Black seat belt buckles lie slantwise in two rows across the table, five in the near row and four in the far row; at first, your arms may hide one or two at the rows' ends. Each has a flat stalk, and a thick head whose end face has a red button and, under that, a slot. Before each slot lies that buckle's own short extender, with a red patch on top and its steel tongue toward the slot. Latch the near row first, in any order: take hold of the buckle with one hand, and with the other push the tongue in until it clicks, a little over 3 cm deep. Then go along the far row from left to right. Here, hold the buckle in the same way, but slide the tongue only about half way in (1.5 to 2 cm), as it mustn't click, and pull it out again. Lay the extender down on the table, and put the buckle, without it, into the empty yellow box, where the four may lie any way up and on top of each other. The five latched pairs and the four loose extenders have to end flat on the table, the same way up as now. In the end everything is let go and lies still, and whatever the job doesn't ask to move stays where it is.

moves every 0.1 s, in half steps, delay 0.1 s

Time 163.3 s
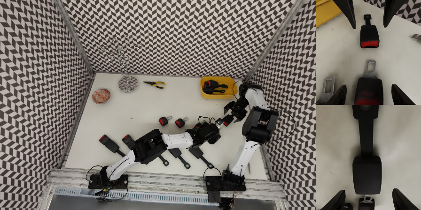C559 R607731371483598490566504425071 L581730350564557552563500422064

R503536510 L498546497499492503500
R504536511 L497556495497494504500
R503538510 L498562492497494506500
R503536510 L496558493497496506500
R502540508 L494558494497496506500
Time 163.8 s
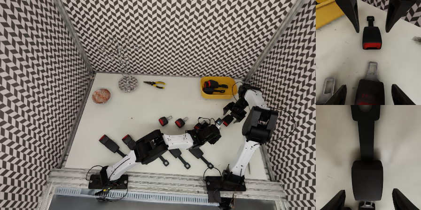C559 R607733371484598492566505425071 L581732351563556554566499425064

R503542505497504499500 L497554495497496504500
R502546503496504500500 L497556495497494504500
R502542503496504500500 L496554493497496506500
R503536505 L495552491497498506500
R502532503 L495544491497500506500
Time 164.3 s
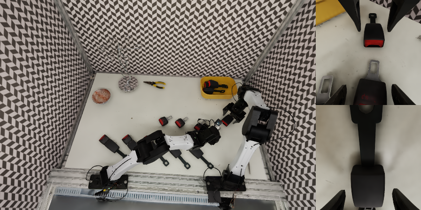C559 R608735372484598493566505425071 L581734351562555556568499426064

R501530502496504500500 L495540491497500506500
R501530502494504501500 L493542492497500506500
R501526502 L495542491497500506500
R501516502 L494538494497500506500
R502502503 L494532494497500506500
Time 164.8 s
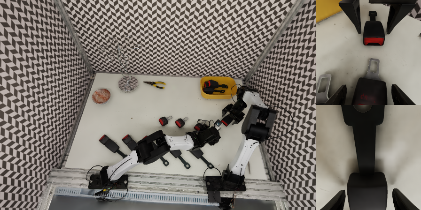C559 R608739371483598490565503424071 L581737351561556556568499426064

R501494506 L495516496
R502494503 L496506497
R502494503 L496504497
R502494503 L496504500
R502494503 L496504500
R501494502 L496504500
R501496502 L496504500
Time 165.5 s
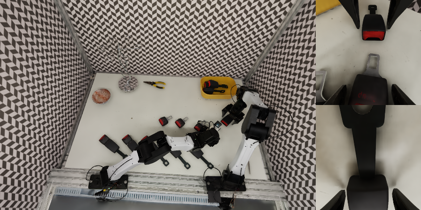C559 R608739372483598491565504424071 L581739350561557555568499426064

L497502499
hold
hold
hold
hold
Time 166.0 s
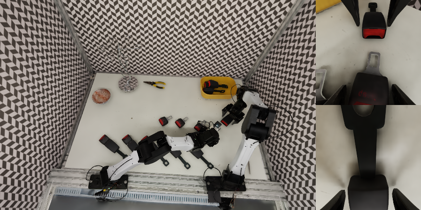C559 R608739372483598491565504424071 L581740350560558555568500426064

hold
R500498500500500500463 L500496500502500499470
R500498500500500500463 L500496500502500499470
R499498498500500500480 L500498500502500499483
R500498500500500500486 L500498500502500499483
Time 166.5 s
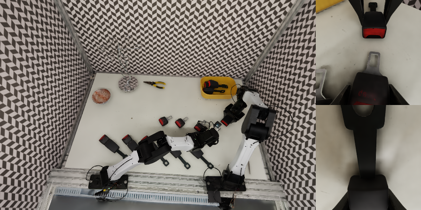C559 R608739372483598491565504424049 L581740350560558555568500426052

R500498500500500500486 L500498500501500497483
R500498500500500500486
L504490503498498501490
L506482503
L514480508496494505490
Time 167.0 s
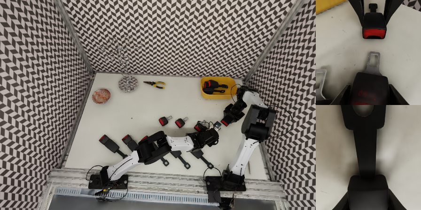C559 R608739372483598491565504424049 L581740350560558555568500427052

L524478514494490506490
L530480517494488506490
L526492513494490506490
L510506506495492507490
L505514504495494507490
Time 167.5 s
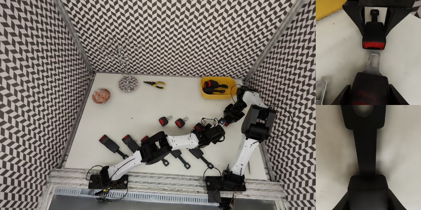C559 R608739372483598491565504424049 L585736353555561557571500430052

L507510505497496504490
L516500512
L519494514
L520490516
L518490515
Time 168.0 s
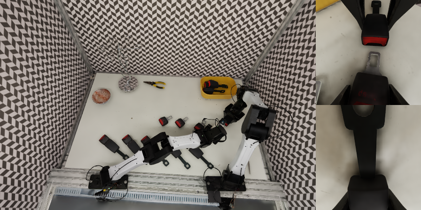C559 R608739372483598491565504424049 L586739353553564556572502430052

L512492514
L510492510
L508492510
L509490509
L509488509
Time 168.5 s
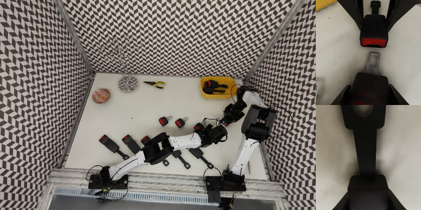C559 R608739372483598491565504424049 L587739353552564556572502430052

L509488509
L508490510
L506494506
L502498503
hold
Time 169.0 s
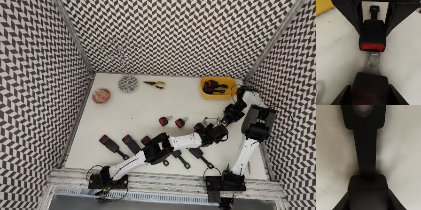C559 R608739372483598491565504424049 L588738354554563556572501431052

hold
L496500500500498500490
L493498499500496500490
L487498498502492499490
L481498495503490501490
L483498494503492501490
L487484498503492498490
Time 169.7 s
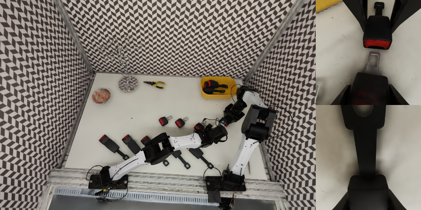C559 R608739372483598491565504424049 L587740355551562559575501434052

L486486496501494502490
L490486499
L495488503
L498488505
L504490507
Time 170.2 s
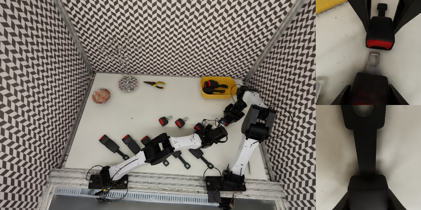C559 R608739372483598491565504424049 L586739355550562560576501436052

L506496503
L503508501
L497512499
L496508497
hold
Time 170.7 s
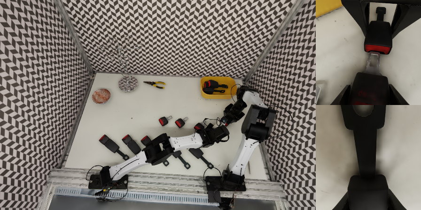C559 R608739372483598491565504424049 L588739355550562560576501436052

hold
hold
L500502500
L501504502
L505506504502500499490
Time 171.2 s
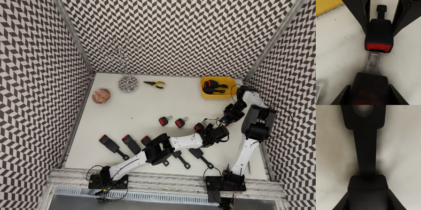C559 R608739372483598491565504424049 L588739355549563560577502436052

R500502500 L507506505
L511506508
L512504509
L510502510502500499490
L508504510
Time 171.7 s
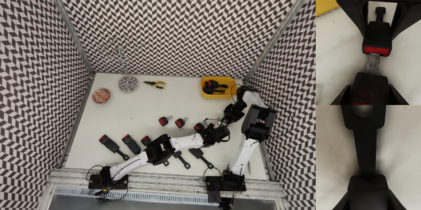C559 R608739372483598491565504424049 L590739356551561561577501436052

L505506509
L503506510
L498506508
L497506506
L494506506
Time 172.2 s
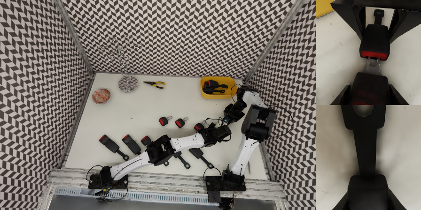C559 R608739372483598491565504424049 L592739357551561561577501436052

L497506506
L496506505
L496506505
L496506505
L497504502
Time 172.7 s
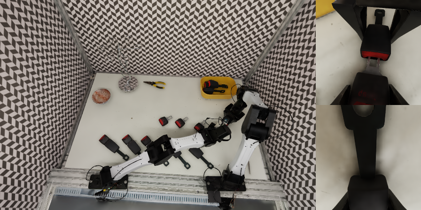C559 R608739372483598491565504424049 L591739357550561561577501436052

L498504501
L499504498
L499504498
L499504498
L499504498
L499504498
L497504499
L499504498
L499504498
L500504500502500499490
R500500500 L503502501
L507498505504500495490
L510496506505500493490
L510494506505500493490
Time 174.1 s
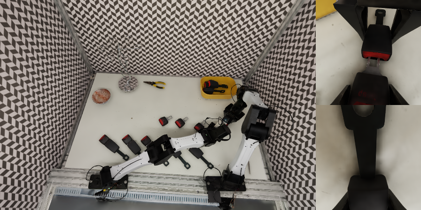C559 R608739372484598491565504424049 L591739358551560562577502436052

L510494506504500491490
L510494506503500494490
L507492505503500494490
L507492505503500494490
L507492505503500494490
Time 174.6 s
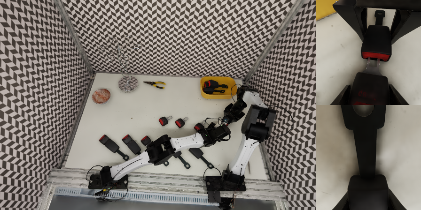C559 R608739373484598491565504424049 L592739358551559562576501436052

L506492503
L505494504
L502494503
L501496502
hold
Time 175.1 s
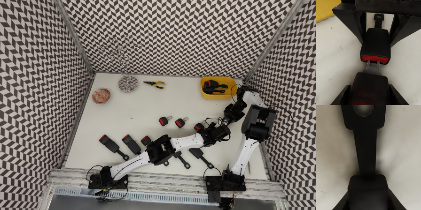C559 R608739372484598491565504424049 L593739358553557563576500435052

hold
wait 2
L496492497
L492488493
L479484482498500501490
L465476469496500505490
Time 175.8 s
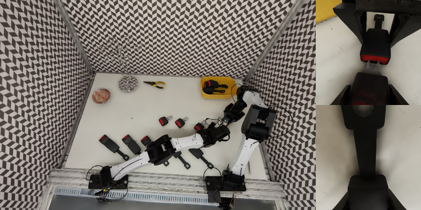C559 R608739372483598491564504424049 L593739359554555564577499436052

L458478462495500507490
R504502503 L460480461495500507490
R505502504 L473482467
R505502504 L480486472
R503490505 L491488475497502502514
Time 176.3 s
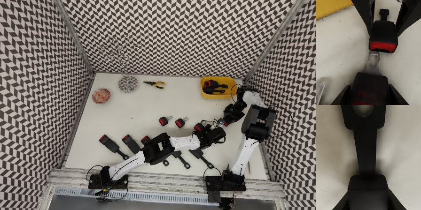C559 R608739372483598490564503423049 L585740356552557564577501437052

R503478505 L494488476497502502513
R503448505 L496478477495502503510
R501422502 L499460478
R499422498 L502454478
R498398492 L502420478
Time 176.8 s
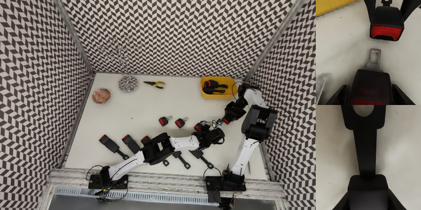C559 R608732374483598491564504424049 L584741355551558564578501437064

R496370489 L502386478
R493362508512504500490 L504344479
R492398502512504500490 L507356480
R485418506513508502490 L504346479
R477444529513514507490 L492378473
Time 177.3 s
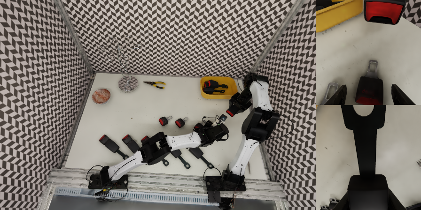C559 R609714376484599494564506423049 L586724356552557564578500437064

R474452565520520507490 L481400470496504505500
R474472569518520508490 L477418467496504505500
R467500576514520513490 L462432461
R460510580512522514490 L449442453
R464506587517522514490 L440452451
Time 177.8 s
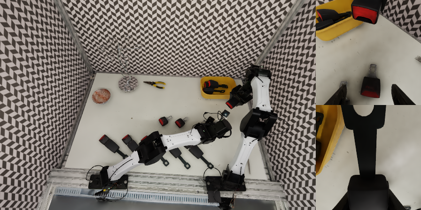C559 R607708388483598507554515417049 L580717353549560563578503437064

R462498592525524511490 L440448449499502494500
R463494594529524511490 L439446447501502490500
R466494599534524511490 L434448447501502490500
R467492610538524511490 L444446453500502488500
R469492620543524511490 L457446460499502487500
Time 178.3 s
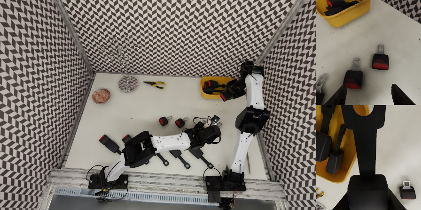C559 R603709401482596521541527413049 L565716345548562562577504436064

R470490615543522511490 L465452467500502488500
R472490610540518510490 L477460471500502491500
R475488599537516509490 L489466476501502493500
R479492590534514508490 L495466480501502493500
R480490580532510508490 L495468480499502494500
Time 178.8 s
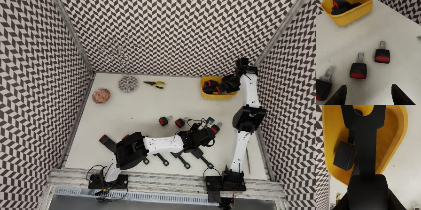C559 R599711415483591537530540413049 L561714343550560563577503437064

R483488572529508507490 L494468481499502494500
R482492558524504505490 L496464481499502494500
R484496553519504505490 L496464481499502494500
R483496551519502505490 L496464481499502494500
R483496551521502504490 L496466481497502495500
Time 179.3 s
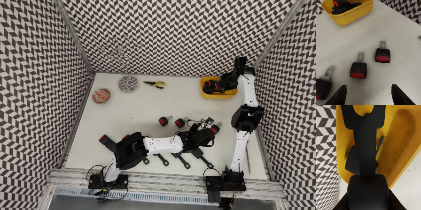C559 R599712420483589543524546414049 L560713343550559563577502437064

R484490553523502503490 L497470483
R484488553523502503490 L496486489
R484488545520500503490 L497504495
R486490540518498504490 L496512497
R488488536517498502490 L499510498
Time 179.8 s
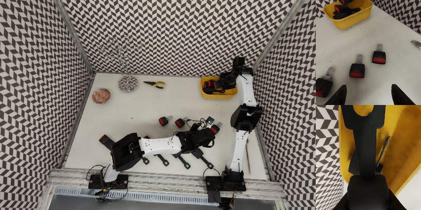C559 R598713423484587546522548415049 L560709341551558563577500437064

R487486535517498502490 L502506499
R487486535517498502490 L504504500
R487486535517498502490 L504502500
R489488529514496501490 L504502500
R492492523510498501490 L504502500
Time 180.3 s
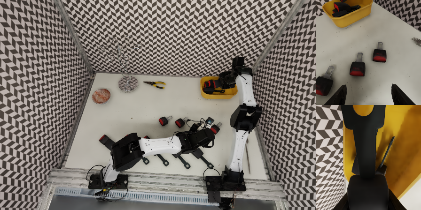C559 R597712425483585549522552417049 L560709341551559562577500436064

R497494515507498501490 L504500503
R500496509 L504500503
R501496506
R502496503
L501506502
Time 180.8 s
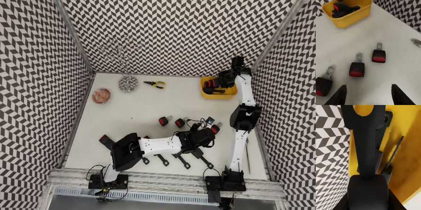C559 R596711427482584552522555419049 L560709341552559562577500436064

L501506502
L500506500
L500504500
L500504500
R502506499 L501504502
R504512500498500501490
R505534497494502501490
R507554496489502501490
R507572492485502502490
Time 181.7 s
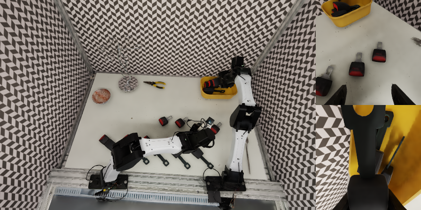C559 R596713428482584551522554419049 L560710341551559562577500436064

R507582487480502502490
R504568486484502500490
R504550486488502500490
R505526488495502498490
R508512493
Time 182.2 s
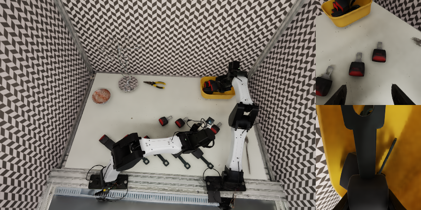C559 R596725426481588544522547415049 L560710341551559562577500436064

R507502496499502498514
R505500493499502498511
R507500492497502499509
R506500490
R507496492
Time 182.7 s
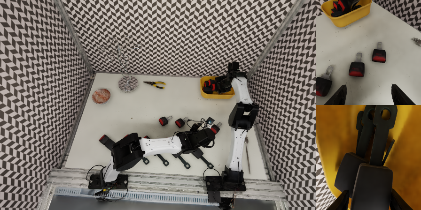C559 R596725427481587545521548415060 L560710341551559562577500436064

R502496492
R501484490
R500472491
R500442488503500498500
R501414493511500499500
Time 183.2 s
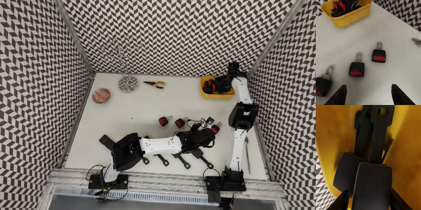C559 R596724426481588543521547414060 L560710341552559562577500436064

R500420496511500499500
R500414488511500499500
R499416478506500499500
R497444445496500500500
R494466419489500501500
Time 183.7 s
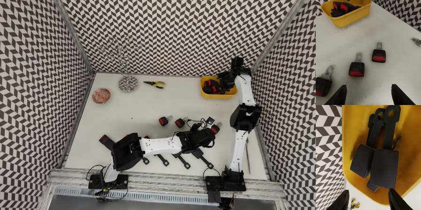C559 R596710424482586548522552417060 L560710341552559562577500436064

R495486425489500501500
R498492435
R500496447
R501500444
R504492459
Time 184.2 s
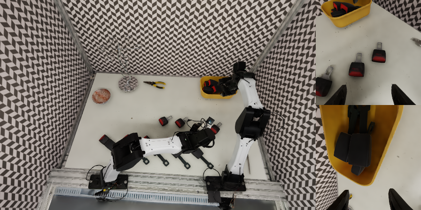C559 R594710407481589542521545413060 L560710341552559562577500436064

R504488475506500499500
R504492479
R505498481
R504500479
R504498479
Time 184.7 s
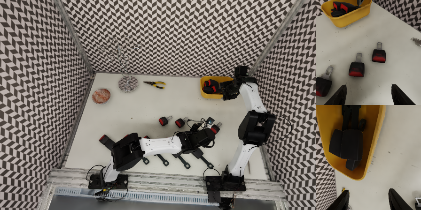C559 R594709402482588544521547414060 L560710341552559562577500436064

R504496482
R503496480
R503498485
R504498486
R504498491
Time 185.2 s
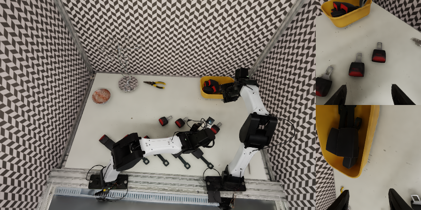C559 R593708399482588545521548415060 L560710341552559562577500436064

R505500493
R506500494
R506500494
R504500495
R504500495
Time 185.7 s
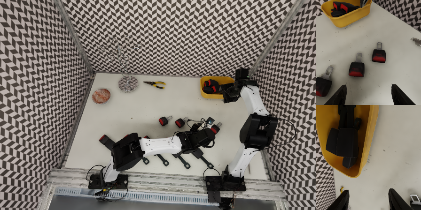C559 R594708398482588545521548415060 L560710341552559562577500436064

R502500495
R500500496
hold
hold
hold
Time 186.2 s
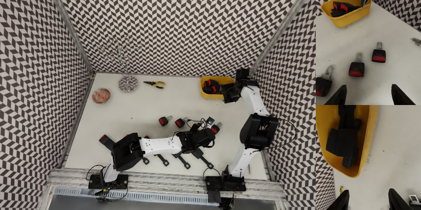C559 R594708398482588545521548415060 L560710341552559562577500436064

hold
hold
hold
hold
hold
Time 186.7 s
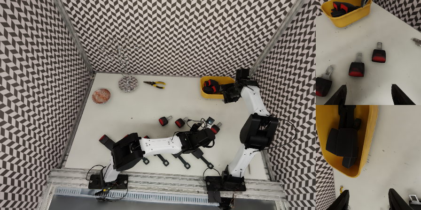C559 R594708398482588545521548415060 L560710341552559562577500436064

hold
hold
hold
hold
hold
